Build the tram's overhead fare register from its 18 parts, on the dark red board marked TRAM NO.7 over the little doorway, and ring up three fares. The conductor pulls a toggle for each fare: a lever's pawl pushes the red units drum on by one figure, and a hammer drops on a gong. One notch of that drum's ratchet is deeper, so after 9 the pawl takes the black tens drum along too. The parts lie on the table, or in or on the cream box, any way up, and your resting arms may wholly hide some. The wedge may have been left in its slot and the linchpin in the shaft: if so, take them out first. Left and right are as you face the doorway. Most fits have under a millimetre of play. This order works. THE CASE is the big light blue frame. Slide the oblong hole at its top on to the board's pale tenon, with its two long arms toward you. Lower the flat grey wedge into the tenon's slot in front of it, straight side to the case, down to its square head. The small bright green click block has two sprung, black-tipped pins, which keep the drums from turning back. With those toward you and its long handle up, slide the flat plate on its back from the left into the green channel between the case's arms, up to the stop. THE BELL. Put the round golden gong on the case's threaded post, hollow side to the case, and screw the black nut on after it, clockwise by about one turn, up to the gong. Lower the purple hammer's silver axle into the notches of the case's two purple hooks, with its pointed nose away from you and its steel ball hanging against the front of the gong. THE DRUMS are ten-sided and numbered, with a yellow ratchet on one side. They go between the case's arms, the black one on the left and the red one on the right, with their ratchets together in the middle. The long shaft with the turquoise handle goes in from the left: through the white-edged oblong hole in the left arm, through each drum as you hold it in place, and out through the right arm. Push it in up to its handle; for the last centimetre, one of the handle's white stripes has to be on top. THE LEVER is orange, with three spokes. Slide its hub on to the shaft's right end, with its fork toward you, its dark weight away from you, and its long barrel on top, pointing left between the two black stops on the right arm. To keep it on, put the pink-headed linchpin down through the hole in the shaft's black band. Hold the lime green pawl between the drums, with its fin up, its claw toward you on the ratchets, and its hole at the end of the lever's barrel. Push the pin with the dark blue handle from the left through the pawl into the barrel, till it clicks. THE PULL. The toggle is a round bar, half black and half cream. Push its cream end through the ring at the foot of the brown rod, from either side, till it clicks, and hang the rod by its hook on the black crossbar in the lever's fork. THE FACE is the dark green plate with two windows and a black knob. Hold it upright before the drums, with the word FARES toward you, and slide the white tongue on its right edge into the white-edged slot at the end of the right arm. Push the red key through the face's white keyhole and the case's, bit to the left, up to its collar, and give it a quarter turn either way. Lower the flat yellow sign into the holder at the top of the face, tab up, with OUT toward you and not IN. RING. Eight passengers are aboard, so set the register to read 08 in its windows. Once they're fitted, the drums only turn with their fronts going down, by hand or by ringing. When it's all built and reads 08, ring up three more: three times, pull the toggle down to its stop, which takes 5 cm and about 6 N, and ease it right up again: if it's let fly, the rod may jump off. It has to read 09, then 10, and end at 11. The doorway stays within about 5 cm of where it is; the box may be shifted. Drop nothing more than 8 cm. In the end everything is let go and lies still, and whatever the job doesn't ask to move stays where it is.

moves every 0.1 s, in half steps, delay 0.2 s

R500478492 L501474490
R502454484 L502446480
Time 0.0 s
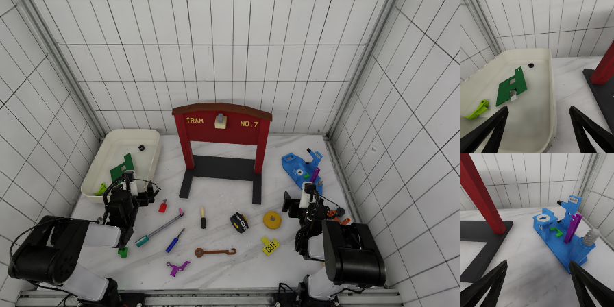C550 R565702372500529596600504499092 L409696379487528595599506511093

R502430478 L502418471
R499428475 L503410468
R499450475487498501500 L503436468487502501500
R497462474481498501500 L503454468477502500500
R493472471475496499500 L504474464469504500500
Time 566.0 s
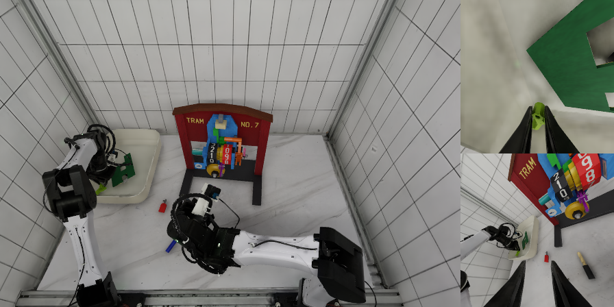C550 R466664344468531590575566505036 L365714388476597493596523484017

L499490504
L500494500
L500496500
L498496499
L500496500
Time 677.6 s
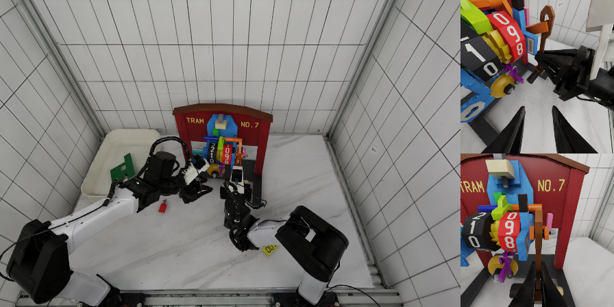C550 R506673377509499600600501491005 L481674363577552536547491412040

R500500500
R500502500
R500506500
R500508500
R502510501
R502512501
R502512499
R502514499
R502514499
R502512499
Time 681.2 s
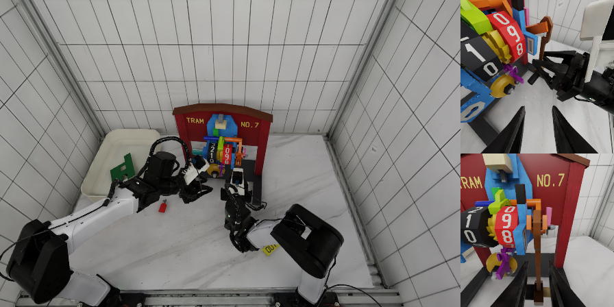C550 R506676377509498600600502491028 L481674363577552536547491412040

hold
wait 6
R497496487 L493492490498498499514
R497492472 L485484479498496499514
R498494462 L459474470493488502507
R500490454 L435462463489480503500
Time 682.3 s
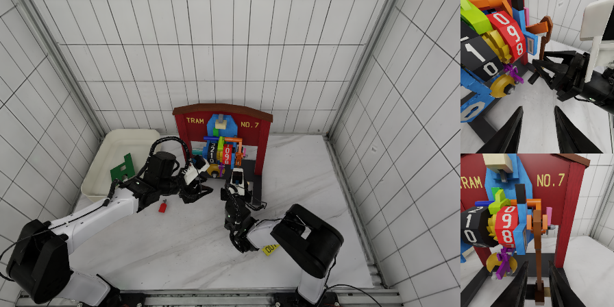C550 R506676377509498600600502491028 L481674363577552536547491412047

R508482465503504503500 L434472467488478505500
R506478464506502502500 L419490484481472509500
R504476462507498498500 L409506498476468512500
R499476458507496498500 L403508504473464513500
R497474460510490494500 L403496512476464512500
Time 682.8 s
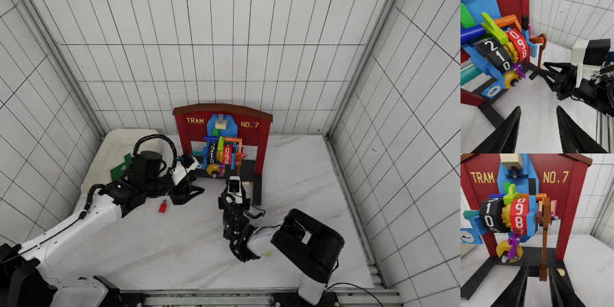C550 R504678370505500600600498495028 L472665358574553540553489416053

R493472465512488493500 L404488517478464511500
R492472469510486493500 L407492520479466509500
R483470470513482491500 L408500524477466508500
R478468469513476489500 L410508527475466508500
R478470469513474489500 L413510530473466507500
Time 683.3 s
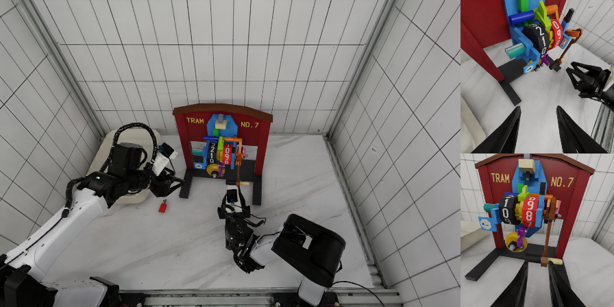C550 R502679363498498600600491502028 L455662363562562548570484430053

R474470466514472487500 L414516532471466507500
R472466465516470488500 L414518532471468507500
R468468464516470488500 L414518534472468505500
R468468464516468486500 L411520535472468505500
R469468462514468485500 L412522534472468503500
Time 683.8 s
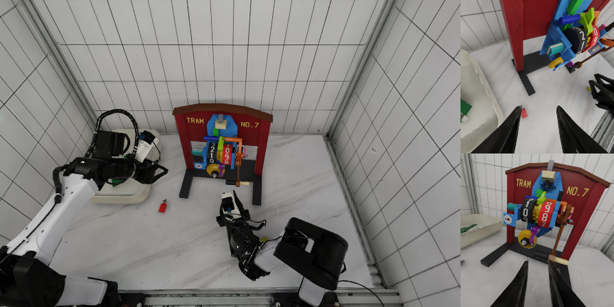C550 R499679358483495598597482516028 L441661370553568551581479445053

R469468462514468485500 L412522534472468503500
R477470471513476491500 L437522518477476502500
R476478473511476489500 L439524518477476500500
R477484471512476487500 L434526521477474500500
R474480466512472487500 L418526533475468499500
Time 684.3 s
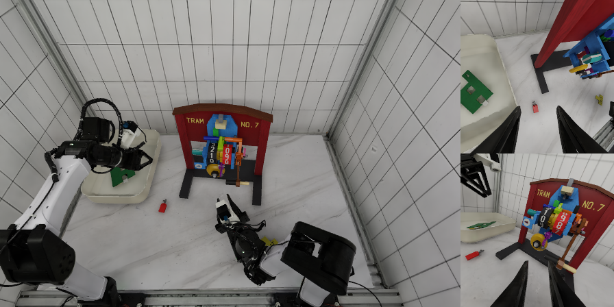C550 R493677352464492593590470532028 L425662380543575551589473464053

R479480471511480491500 L438524522479474500500
R480480474511480491500 L438530520477476500500
R480486474510480488500 L436534520477474500500
R481488472510478486500 L420536534476470497500
R486486477507484491500 L436534520478474498500
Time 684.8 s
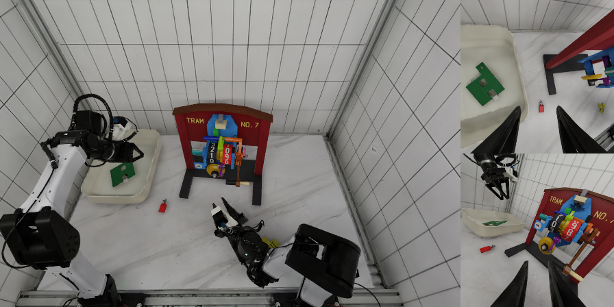C550 R489676348452492587582462542028 L414664388537578550593470478053

R487490480507484491500 L439540518478474498500
R487492480507486490500 L439542518478474498500
R487492478508484488500 L427546532476470497500
R492490483507488491500 L438542520480476498500
R490488483506488493500 L443550517478474498500
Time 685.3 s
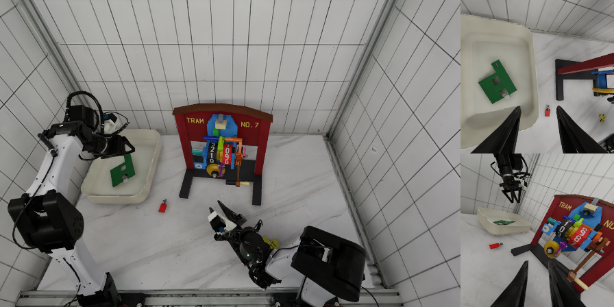C550 R487676345443492582575455549028 L403668396532582548594467494053

R490492483506488493500 L444554515476474497500
R490492483507488491500 L433556531476470497500
R494490486506490493500 L445552518480474498500
R494488486505490495500 L449562513477474500500
R494490486505490495500 L454564516475472499500
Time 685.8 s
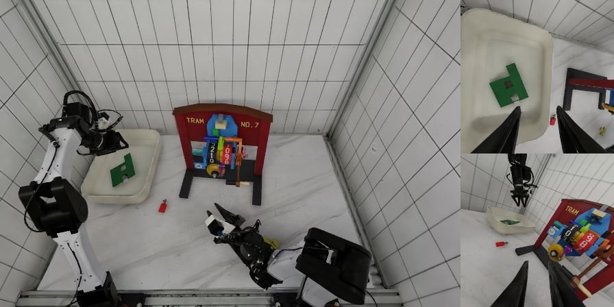C550 R484676343437494577569451553028 L393675404527584546593465508053

R496490486504490493500 L448568529477470500500
R497490489504492495500 L454564516480474498500
R500490492503496497500 L462566504478476498500
R500494494 L470554504482478499500
R501494496 L472550511484480500500
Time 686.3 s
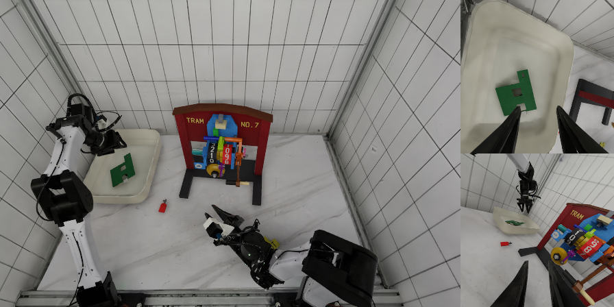C550 R483675341432495573565448556028 L386684411523587543591465522053

R503492497 L476552506483480501500
R503490497 L480546498483484501500
R503490497 L483542493483486501500
R502492499 L485536496485486500500
L487536496487488501500
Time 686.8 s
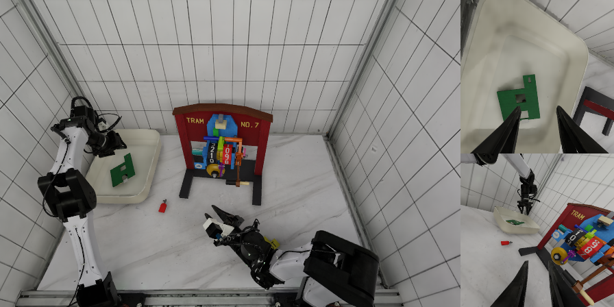C550 R483675341432495573564447556028 L383690415520589541589466530053

L489540495485488500500
L489540495485488500500
L489538495487488503500
L491534489487490503500
L491530487487492501500
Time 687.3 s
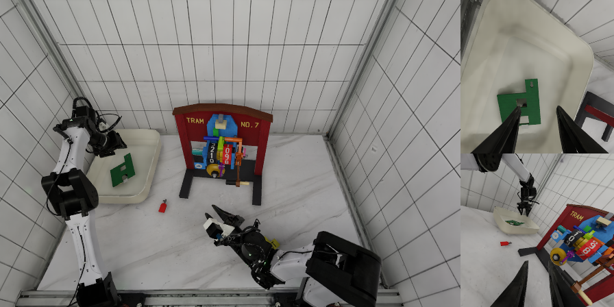C550 R483674340432495573564447556028 L382692417519589541588466534053

L491528487487494501500
L493528488489494501500
L495526488489494501500
L494526486487494501500
L494524486489496501500
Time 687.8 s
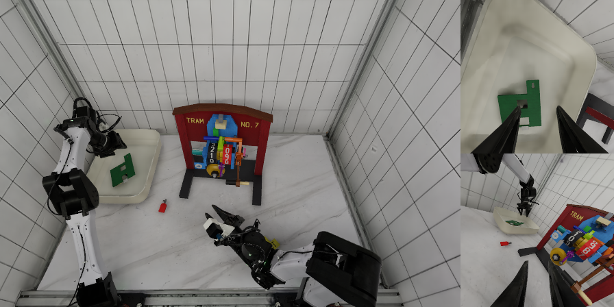C550 R483674340432495573564447556028 L381693417518590540587466536053

L497522489490496499500
L498512493
L499506496
hold
L501494502
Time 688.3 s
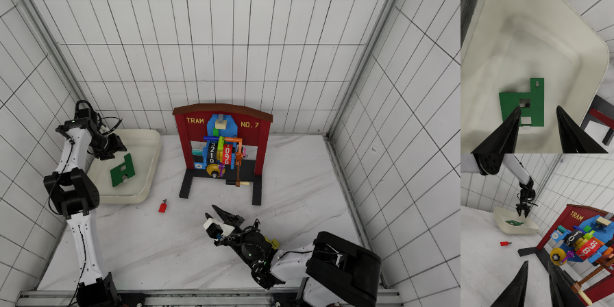C550 R483674340432495573564447556028 L381696416517592536586468540053

L501492504
L499494504
L499496502
hold
hold
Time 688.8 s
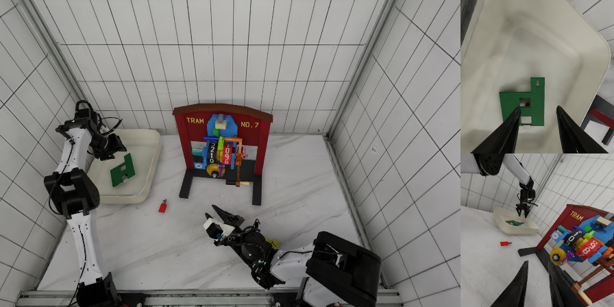C550 R483674340432495573564447556028 L381696416517592536586469540053

L501504504
L500510508
L499514510
L498518514
L500516516
L499514518
L497512518
L499512518
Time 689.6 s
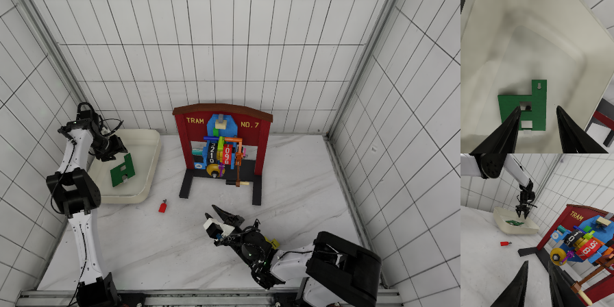C550 R483674340432495573564447556028 L381699417517592535586469541053

L501516519
L503520518
L506524516
L508526517
L510534517
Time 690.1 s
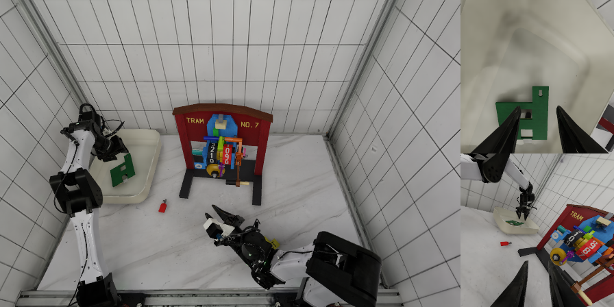C550 R483674340432495573564447556028 L380702419517592535586468541053

L508540515
L507536510
L505530505
L503522505
L503520505
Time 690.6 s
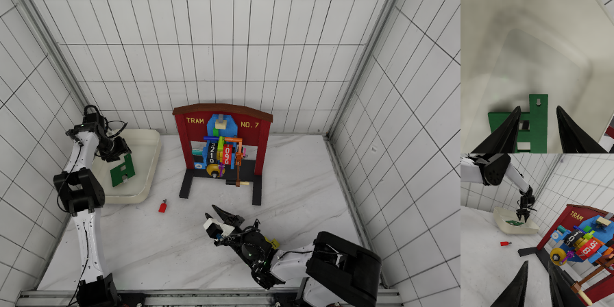C550 R483674340432495573564447556028 L381706422517592536586468540053

L504518507
L505522505
L507526506
L507524506
L507526506
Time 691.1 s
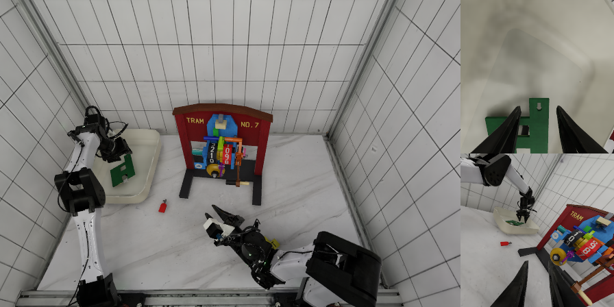C550 R483674340432495573564447556028 L381708422517591537586468540053

L505522504
L503516503
L504514501
L502512501
L502514501
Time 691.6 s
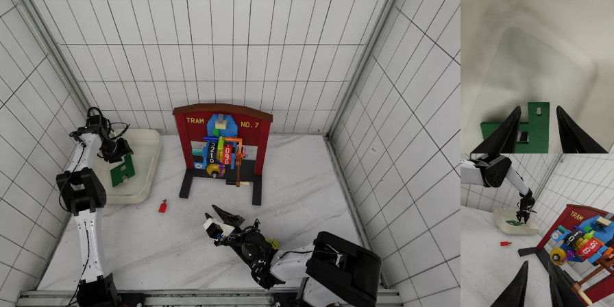C550 R483674340432495573564447556028 L382710423517591537586468540053

L502512501
L502512499
L502510499
L502506499
hold
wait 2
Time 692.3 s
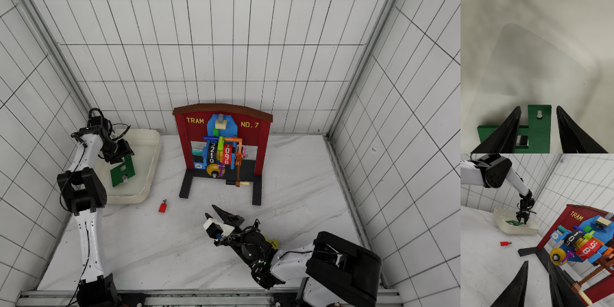C550 R483674340432495573564447556028 L382712423517592536586468540053

hold
L500498500502500501460
L500498500502500501460
L500494500502500501465
L500490500501502502469
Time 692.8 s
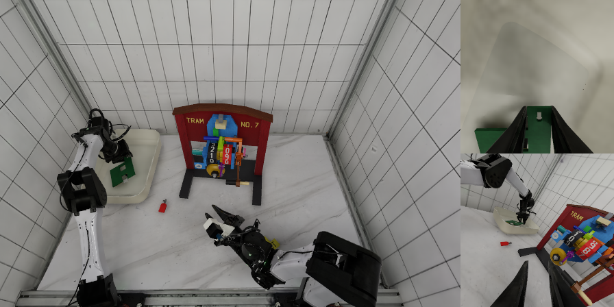C550 R483674340432495573564447556028 L382713423517592536586468541033

L500490500501502502469
L500490500502502501469
L500490500
L500490500
L500490500
L500492500
L500492500
L500492500
L498492499
L498492499
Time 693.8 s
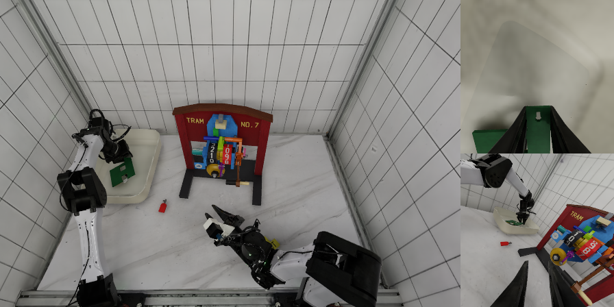C550 R483674340432495573564447556028 L382713423517592536586468540031

L498492499
L500492500
L500492500
L499492502
L499494502
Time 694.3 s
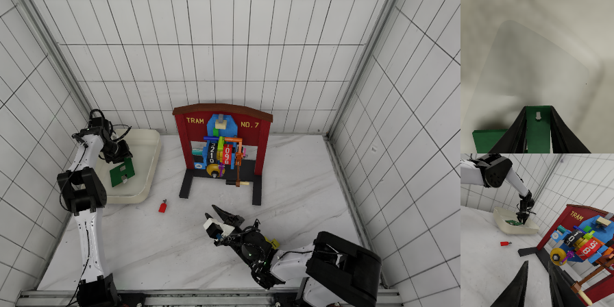C550 R483674340432495573564447556028 L383713423517592536586469540031

L499496502
L499496502
L499496502
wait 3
L499490502
L499480502
L499474502
L500474500
L501486496
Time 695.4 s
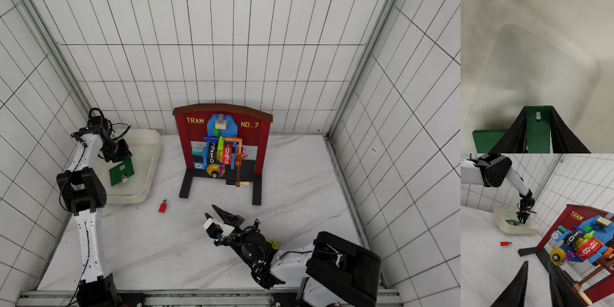C550 R483674340432495573564447556028 L382710423517591537586468539031

L502492492492500498490
L502506492492500498490
L503536490488500497490
L505570481481500495490
L504564485483498495490
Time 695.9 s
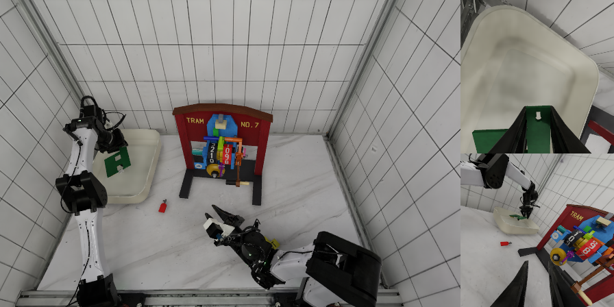C550 R483674340432495573564447556028 L382697426515589544587467537031

L503554490487500496490
L501542496490500497490
L501540498492500498490
L502536499492500498490
L501524496
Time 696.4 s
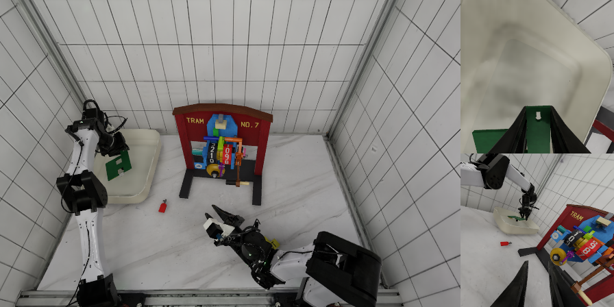C550 R483674340432495573564447556028 L382702424516591539587468539031

L501512498
hold
L499494502
L499494502
L499496502
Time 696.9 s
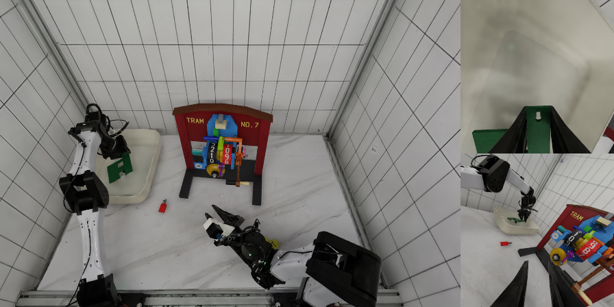C550 R483674340432495573564447556028 L382706423517592536586469540031

hold
L501504498
L501504498
L501504498
L501504498
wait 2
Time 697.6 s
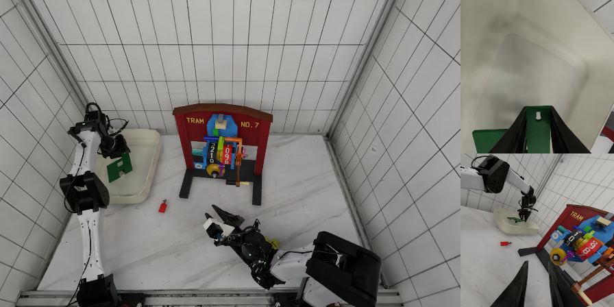C550 R483674340432495573564447556028 L382705423517592536586469540031

hold
L501496502
L501496502
R488512507497496503500 L499480502504498501490
R475522514492494508500 L499466502508498502490
R459540522486490513500 L500452500510498503490
R450544530481488517500 L499432502515496504490
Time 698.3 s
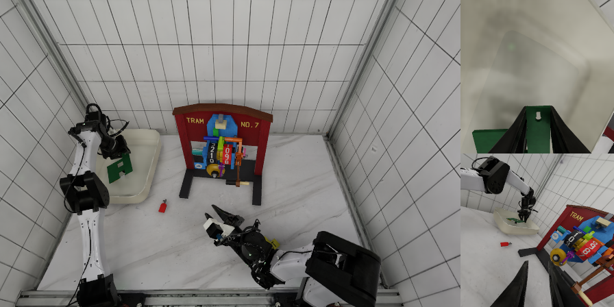C550 R482675340431494572564447556028 L382706423517592535586469540031

R453522535486490519500 L499394510524496505490
R457500534491492516500 L501376513528494506490
R471486521496496513500 L520374503523492498490
R483492510495496509500 L541386487513488491490
R493508504495498503500 L550408479505490489490
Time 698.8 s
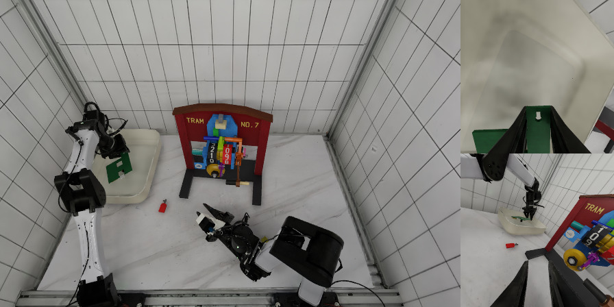C550 R474681346428496570563454562028 L383701421517591538585468541031

R495514503494498500500 L565422468499488483490
R496514505 L572434458491486479490
R496514505 L579436447488484476490
R496512505 L559440460493488481490
R497508503 L560440456491486481490
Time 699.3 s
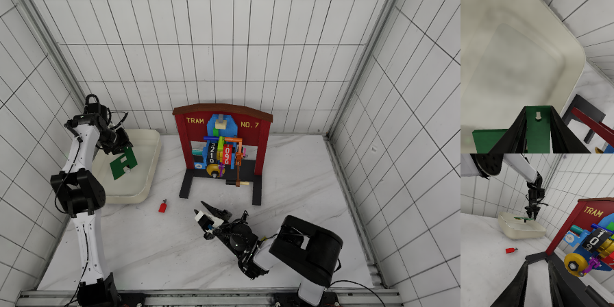C550 R473680346428494569564456563028 L392690417520591537580463547031

R499504502 L563440453489484480490
L574440442486482477490
L560444450489486480490
L564444449489486480490
L563448447487484480490
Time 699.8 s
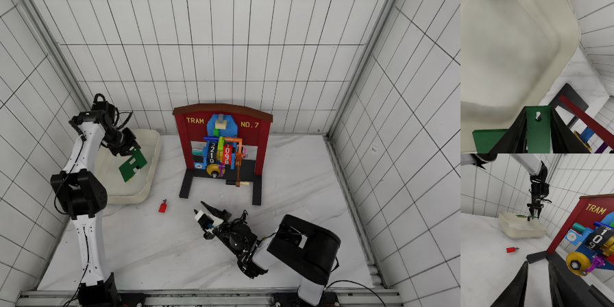C550 R473681347427495569564458564028 L403686411526591531572460557031

L572452435481480478490
L556454449486484484490
L561452446486484484490
L562456442482482483490
L566460433478480481490
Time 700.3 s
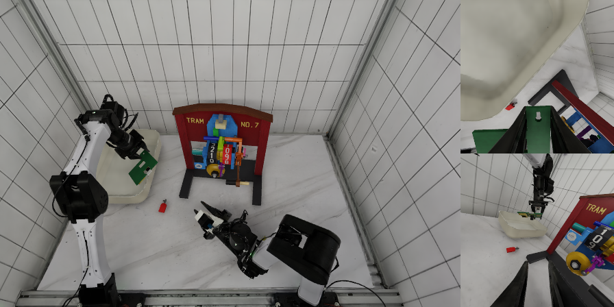C550 R473681347428495569564458564028 L416681402533592523562461568031

L572460427476480481490
L574464421474478480490
L567466425474478482490
L563472424471476484490
L563478424469474485490
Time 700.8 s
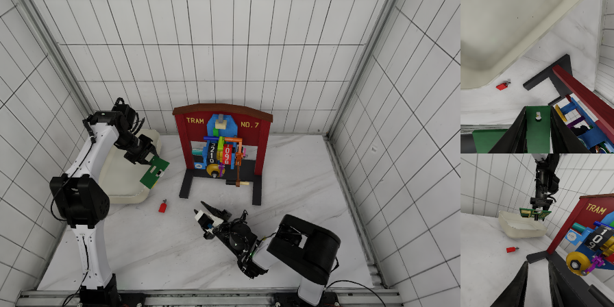C550 R473681347428495569564458564028 L427679392538591515553466578031

L555482428471476486490
L556488426468476487490
L556492426468474489490
L547492434472478490490
L547502436471476492490
